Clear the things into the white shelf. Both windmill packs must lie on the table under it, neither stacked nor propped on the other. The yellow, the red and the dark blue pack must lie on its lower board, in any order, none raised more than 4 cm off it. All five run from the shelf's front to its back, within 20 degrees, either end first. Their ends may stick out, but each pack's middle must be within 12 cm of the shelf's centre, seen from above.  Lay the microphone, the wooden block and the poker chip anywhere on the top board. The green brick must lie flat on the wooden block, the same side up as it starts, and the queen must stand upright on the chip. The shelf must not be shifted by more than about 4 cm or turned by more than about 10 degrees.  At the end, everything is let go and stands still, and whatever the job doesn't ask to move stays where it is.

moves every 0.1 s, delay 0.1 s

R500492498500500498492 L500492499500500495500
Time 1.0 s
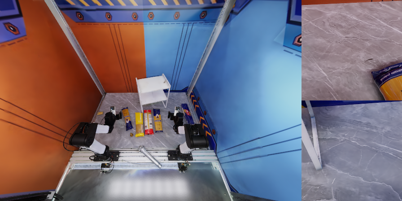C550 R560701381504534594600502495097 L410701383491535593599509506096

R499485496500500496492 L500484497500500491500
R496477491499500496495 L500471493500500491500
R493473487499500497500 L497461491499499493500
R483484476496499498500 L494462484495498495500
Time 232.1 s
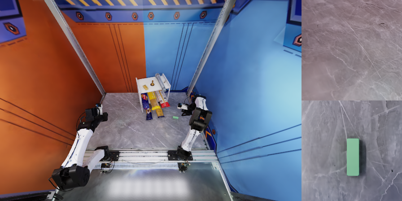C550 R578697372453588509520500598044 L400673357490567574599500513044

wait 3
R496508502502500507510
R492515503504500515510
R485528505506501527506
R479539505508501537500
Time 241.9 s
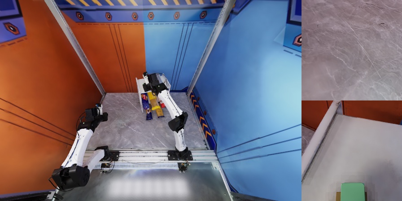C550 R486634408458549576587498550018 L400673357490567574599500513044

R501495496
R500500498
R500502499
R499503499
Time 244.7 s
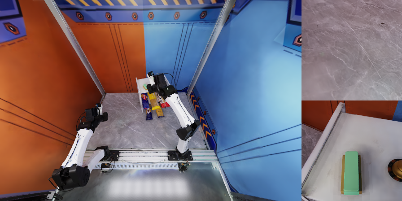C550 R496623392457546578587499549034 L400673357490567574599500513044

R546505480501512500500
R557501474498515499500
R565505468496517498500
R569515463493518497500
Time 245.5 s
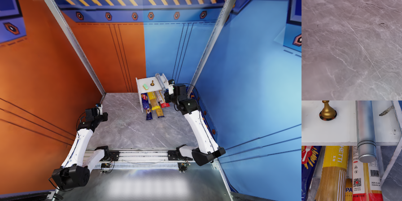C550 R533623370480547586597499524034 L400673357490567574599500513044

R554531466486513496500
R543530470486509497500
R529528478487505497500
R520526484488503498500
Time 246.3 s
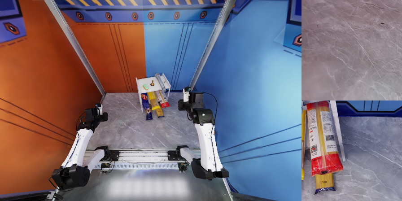C550 R555628356498556583600499504034 L400673357490567574599500513044

R500516501494499498500
R500515502494499498500
R500514502495499499500
R501510502496499499500
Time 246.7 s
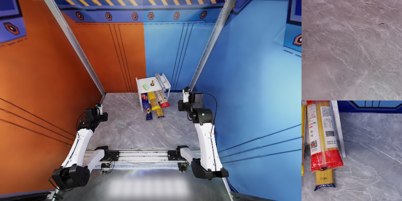C550 R555630356497559581600498505034 L400673357490567574599500513044

R500506501
R500502501
hold
hold
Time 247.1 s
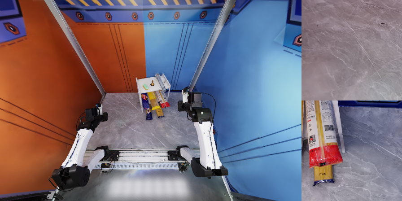C550 R555632356497561579600497506034 L400673357490567574599500513044

hold
hold
hold
hold
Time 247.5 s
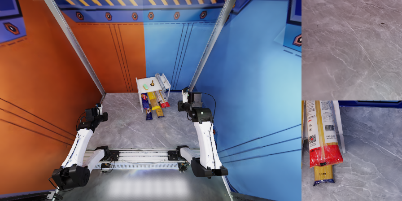C550 R555632356497561579600498506034 L400673357490567574599500513044

hold
hold
hold
hold
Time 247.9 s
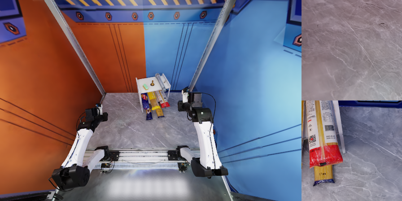C550 R555632356497561579600498506034 L400673357490567574599500513044

hold
hold
hold
hold
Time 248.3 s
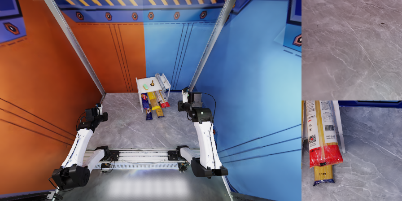C550 R555632356497561579600498506034 L400673357490567574599500513044

done
